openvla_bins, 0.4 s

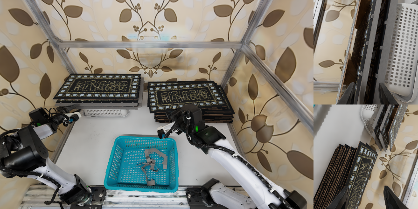R 66 63 653, -46 -21 86, -36 -84 -40, 52. L -486 21 789, 49 -52 70, 18 85 50, 33. Camera 798, -1 -64 -77

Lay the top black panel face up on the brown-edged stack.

155 76 140 162 130 175 179 127 133 135 127 128 127 93
